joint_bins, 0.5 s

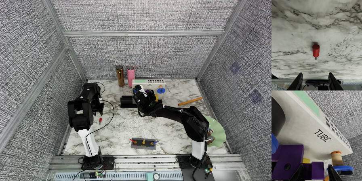R joints 49 112 79 -6 63 -14, 425 -45 188, 90 -32 -28, -1 -68 73, 39. L joints 6 116 91 -82 -2 6, 307 345 81, -30 0 -95, 0 -100 0, 43. Camera -118 64 887, 63 0 -78, -1 -100 -1

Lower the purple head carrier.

128 129 129 128 129 129 0 128 132 103 160 127 128 119
